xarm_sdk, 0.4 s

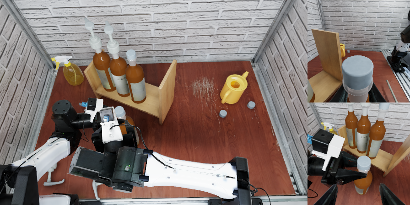R 212 109 323, 88 16 -44, 18 -98 0, 64. L 284 111 250, 9 -100 -1, -100 -9 4, 29. Camera -49 -22 892, 52 2 -86, -2 -100 -3
right.set_servo_cartesian([212.4, 108.7, 323.4, -179.6, -63.9, 9.8])
right.set_gripper_position(610)
left.set_servo_cartesian([283.9, 110.5, 249.7, 102.8, -87.9, -7.7])
left.set_gripper_position(281)

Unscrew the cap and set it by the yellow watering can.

right.set_servo_cartesian([216.2, 105.4, 315.2, -183.5, -62.9, 12.6])
right.set_gripper_position(608)
left.set_servo_cartesian([275.6, 112.7, 240.6, 102.3, -86.9, -7.9])
left.set_gripper_position(0)
